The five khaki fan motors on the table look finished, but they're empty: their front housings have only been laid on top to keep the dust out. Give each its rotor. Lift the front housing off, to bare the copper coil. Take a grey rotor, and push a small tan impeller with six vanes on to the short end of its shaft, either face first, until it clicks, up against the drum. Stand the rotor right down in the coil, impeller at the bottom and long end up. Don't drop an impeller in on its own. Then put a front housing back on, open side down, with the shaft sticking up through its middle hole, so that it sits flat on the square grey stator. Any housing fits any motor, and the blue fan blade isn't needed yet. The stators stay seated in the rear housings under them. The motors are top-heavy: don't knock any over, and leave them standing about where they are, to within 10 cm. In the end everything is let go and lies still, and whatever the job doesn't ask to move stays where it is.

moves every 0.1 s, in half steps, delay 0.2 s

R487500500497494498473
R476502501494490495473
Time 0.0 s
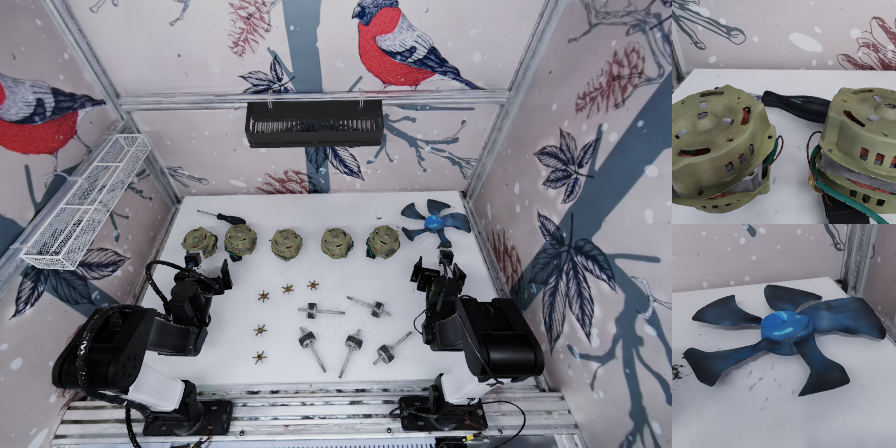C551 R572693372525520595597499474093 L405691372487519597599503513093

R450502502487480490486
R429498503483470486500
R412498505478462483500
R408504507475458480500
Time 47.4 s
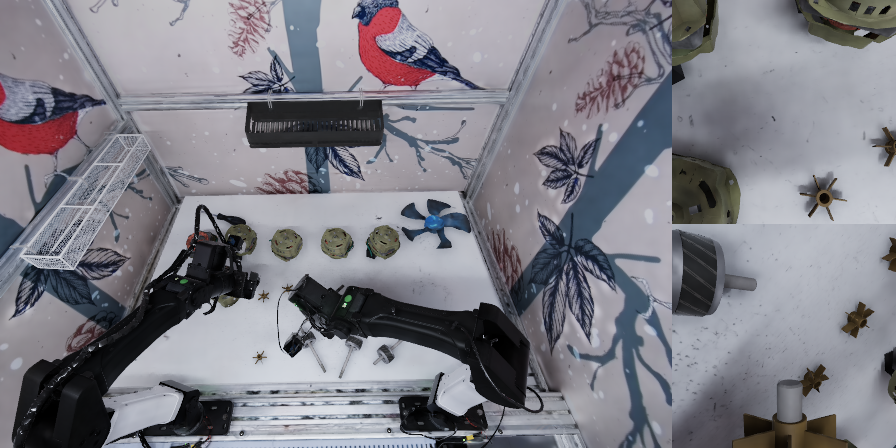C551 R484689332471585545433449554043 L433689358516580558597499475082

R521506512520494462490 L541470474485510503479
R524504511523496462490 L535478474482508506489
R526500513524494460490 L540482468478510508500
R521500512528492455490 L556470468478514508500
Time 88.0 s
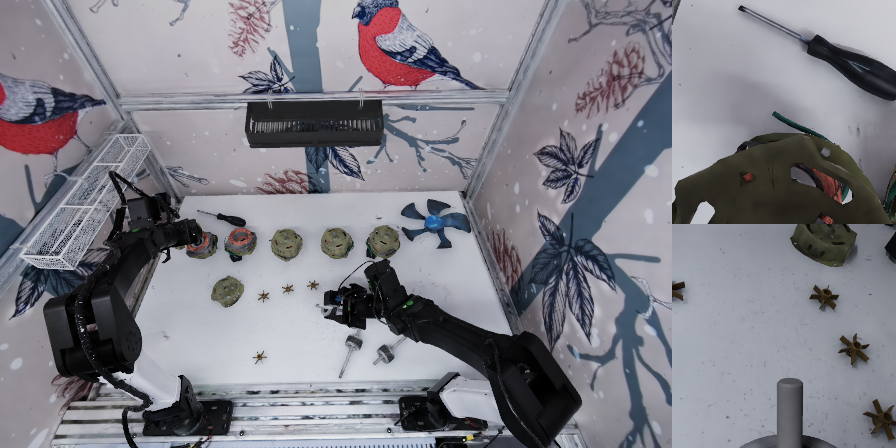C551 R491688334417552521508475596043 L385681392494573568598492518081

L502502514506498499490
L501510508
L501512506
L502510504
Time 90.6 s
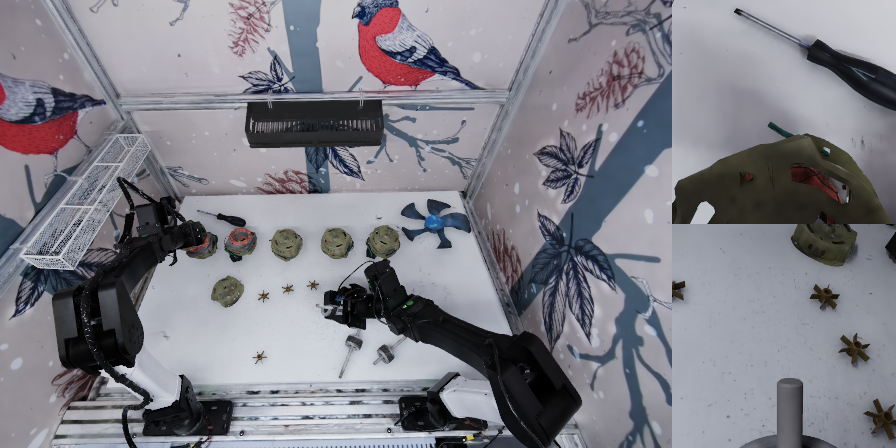C551 R491689334417552520508475596043 L386687395493571570598491518081

L502512507
L502512507
L502512507
L502514504
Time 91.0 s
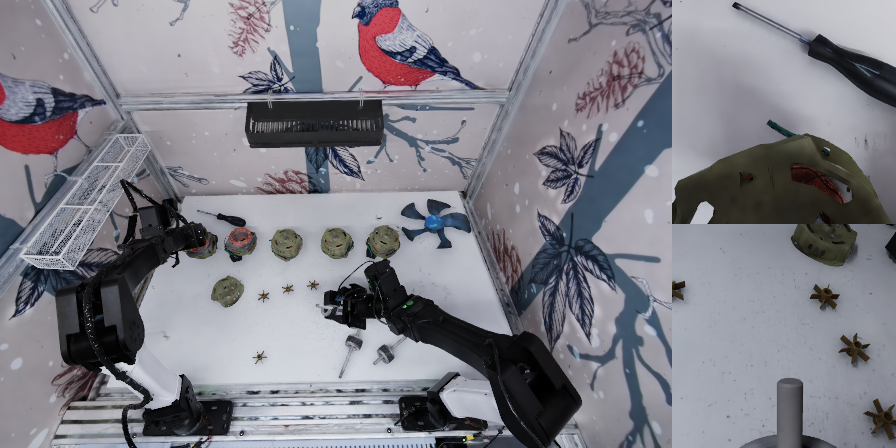C551 R491689334417552520508475596043 L386689396493571570598491518081

L502512504
L503512505
L502514507
L502514507
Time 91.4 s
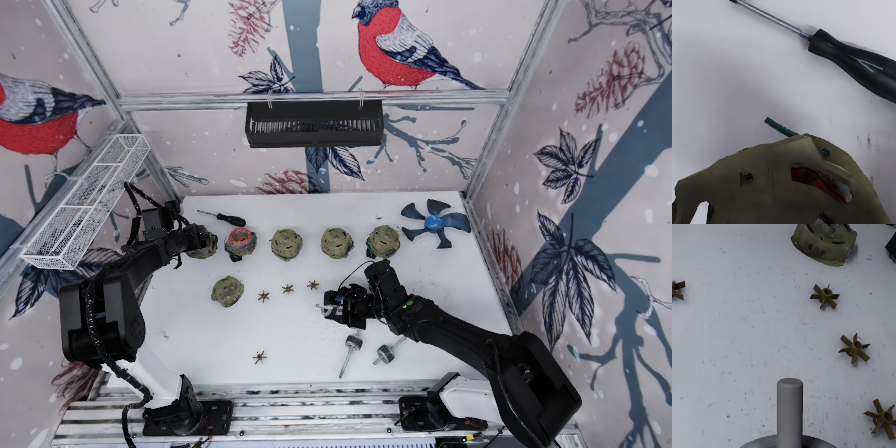C551 R491689334417552520508475596043 L386692396493571570598491519081

L502514504
L502514504
L502512504
L502514504
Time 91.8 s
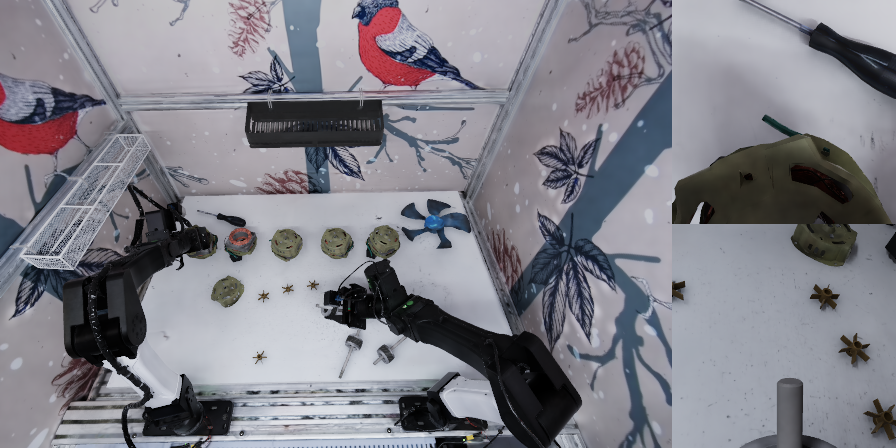C551 R491689334417552520508475596043 L386694396493571570598491519081

L502514504
L502514504
L502512504
L502512504
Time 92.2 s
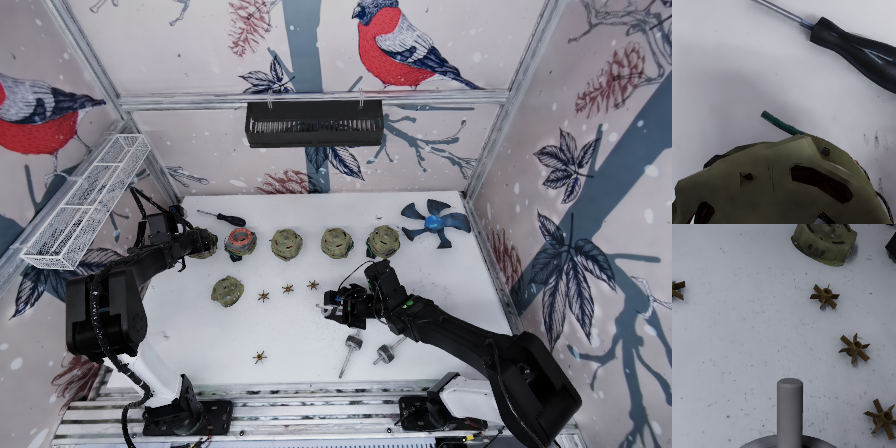C551 R491689334417552520508475596043 L386697397493571570598491519081

L500506503
hold
L503504500
hold
